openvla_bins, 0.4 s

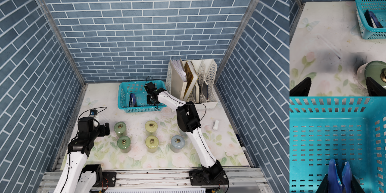R 67 35 1075, 0 18 98, 100 -7 1, 31. L -267 170 814, 0 -17 99, 100 -3 -1, 89. Camera 883, -2 -63 -78

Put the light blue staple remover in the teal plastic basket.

129 128 128 128 128 128 13 128 128 128 128 128 128 255
